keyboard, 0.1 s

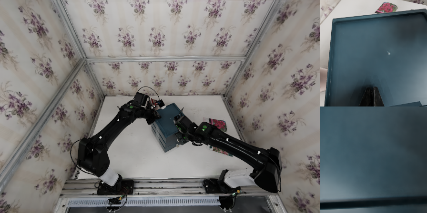R 121 703 370, -19 87 45, 87 -6 48, 41. L -9 657 473, 68 68 28, 37 1 -93, 0. Camera 889, 0 76 65, 100 0 0

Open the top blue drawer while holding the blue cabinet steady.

R> d1 f1 w1 x1
